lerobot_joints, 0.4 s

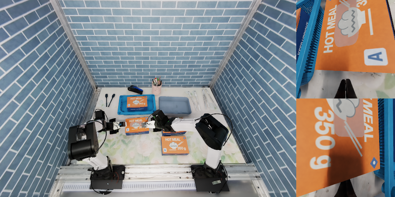R joints 47 109 59 1 -1 -54, 316 37 44, 43 48 -76, 86 5 52, 0. L joints 14 92 38 -18 46 98, 299 253 48, 37 -65 -66, -91 -11 -40, 0. Camera -131 69 876, 64 -1 -76, -1 -100 1
{"right_j1.pos": 47.5, "right_j2.pos": 108.6, "right_j3.pos": 58.8, "right_j4.pos": 0.6, "right_j5.pos": -0.8, "right_j6.pos": -53.8, "right_grip.pos": 0, "left_j1.pos": 14.0, "left_j2.pos": 91.6, "left_j3.pos": 37.8, "left_j4.pos": -18.1, "left_j5.pos": 46.2, "left_j6.pos": 98.5, "left_grip.pos": 0}

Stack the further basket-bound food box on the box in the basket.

{"right_j1.pos": 47.4, "right_j2.pos": 108.3, "right_j3.pos": 58.7, "right_j4.pos": 0.8, "right_j5.pos": -0.9, "right_j6.pos": -53.6, "right_grip.pos": 0, "left_j1.pos": 13.5, "left_j2.pos": 92.6, "left_j3.pos": 37.3, "left_j4.pos": -17.8, "left_j5.pos": 46.6, "left_j6.pos": 97.5, "left_grip.pos": 0}
